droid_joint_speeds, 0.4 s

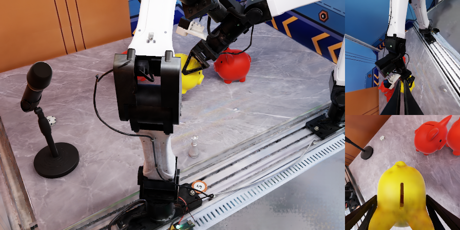R joints 44 95 69 -23 -12 13, 296 31 144, 33 60 -73, 65 -70 -29, 94. L joints -37 76 102 -73 35 70, 179 51 375, 14 -79 -60, -82 25 -52, 7. Camera -416 520 712, 64 -39 -66, -52 -86 0

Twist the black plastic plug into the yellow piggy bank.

[0.05, 0.30, 0.34, -0.31, 0.31, -0.27, 0.44, 0.00, 0.00, 0.00, 0.00, 0.00, 0.00, 0.91]
